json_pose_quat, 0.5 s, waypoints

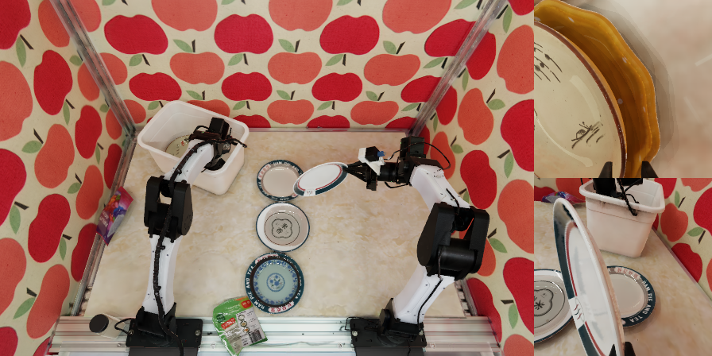R 423 -213 200, 29 91 -29, 95 -24 18, 4. L 531 247 61, 33 31 -89, -53 -72 -45, 21. Camera -86 37 946, 54 -1 -84, 0 -100 1
{"right": {"position": [0.423, -0.213, 0.200], "rotation": [0.306, -0.600, -0.534, -0.511], "gripper": 0.004}, "left": {"position": [0.531, 0.247, 0.061], "rotation": [0.206, -0.921, 0.313, -0.108], "gripper": 0.021}}

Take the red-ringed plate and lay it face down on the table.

{"right": {"gripper": 0.000}, "left": {"position": [0.508, 0.212, 0.183], "rotation": [0.115, -0.912, 0.325, -0.222], "gripper": 0.022}}
